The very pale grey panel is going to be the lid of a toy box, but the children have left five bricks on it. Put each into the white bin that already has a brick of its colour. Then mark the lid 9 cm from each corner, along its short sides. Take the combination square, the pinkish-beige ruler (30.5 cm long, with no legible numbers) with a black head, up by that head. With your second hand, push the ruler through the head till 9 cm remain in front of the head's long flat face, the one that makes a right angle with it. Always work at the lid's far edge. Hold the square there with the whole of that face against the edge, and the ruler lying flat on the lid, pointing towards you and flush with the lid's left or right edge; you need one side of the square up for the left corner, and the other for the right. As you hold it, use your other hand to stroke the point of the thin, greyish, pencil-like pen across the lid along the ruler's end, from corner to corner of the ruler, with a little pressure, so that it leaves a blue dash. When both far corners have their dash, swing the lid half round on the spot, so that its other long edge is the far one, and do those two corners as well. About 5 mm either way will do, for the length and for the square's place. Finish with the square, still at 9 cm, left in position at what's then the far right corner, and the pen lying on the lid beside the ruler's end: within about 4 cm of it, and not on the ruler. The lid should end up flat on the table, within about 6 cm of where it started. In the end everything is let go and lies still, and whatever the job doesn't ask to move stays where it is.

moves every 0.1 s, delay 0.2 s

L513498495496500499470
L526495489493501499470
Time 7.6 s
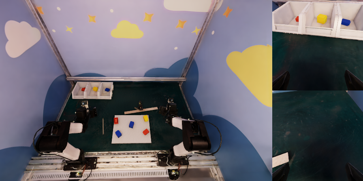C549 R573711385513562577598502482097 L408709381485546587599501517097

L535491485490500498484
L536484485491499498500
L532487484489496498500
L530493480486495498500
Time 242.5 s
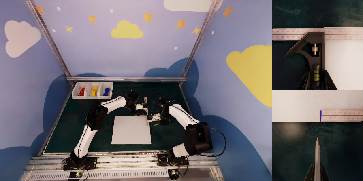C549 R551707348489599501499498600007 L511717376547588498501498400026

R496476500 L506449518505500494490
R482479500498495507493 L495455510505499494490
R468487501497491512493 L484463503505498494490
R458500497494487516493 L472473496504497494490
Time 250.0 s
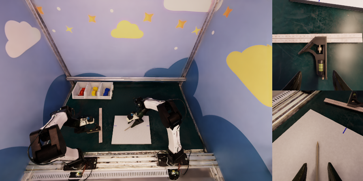C549 R494710347437564455441499581053 L418707341549586517523506403073

R549494509500507486522 L529499484486474496500
R548495507500506485513 L528503487486471496500
R548494506500506486500 L525503491487469497500
R549494506501506485500 L524503495489468497500
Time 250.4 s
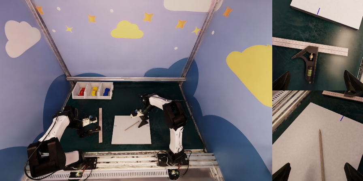C549 R506708351441570459448505585094 L427705336548586516538496408094

R549493507501506485500 L523502497489468498500
R549493507501506485500 L523503499490468498500
R548493508501506484500 L522502500490467498500
R543492510502507482500 L522503500490466498500
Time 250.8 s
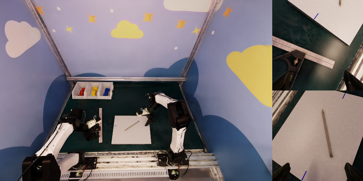C549 R521709355449578464457513589095 L437705330545588517561484423094

R538492512502508479500 L522502501491466499500
R524491512502510476500 L522502502491465499500
R514492512501513474500 L522501503492465499500
R505493509501513477500 L522501504493464498500
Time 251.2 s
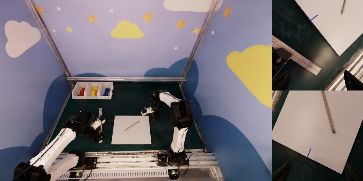C549 R532709360462587469465518592095 L445705326540590517579476443094

R498495505500511480500 L523500505493464498500
R497497503499511483500 L524500505494464498500
R496498504499511484500 L525499506494465498500
R496501505498511484500 L528496507495465497500
